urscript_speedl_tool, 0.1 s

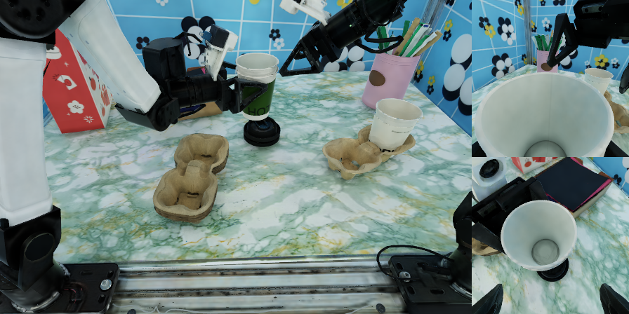R 112 223 544, -69 66 29, 41 3 91, 93. L 31 267 555, 92 2 39, 39 -2 -92, 82. Camera 427, -1 66 75, 100 1 0

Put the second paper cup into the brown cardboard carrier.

speedl(in_tool([0.018, -0.005, 0.053, 0.06, -0.01, -0.04]), a=5) # right
rq_move(0) # right
speedl(in_tool([0.000, 0.000, 0.000, 0.00, 0.00, 0.00]), a=5) # left
rq_move(44) # left
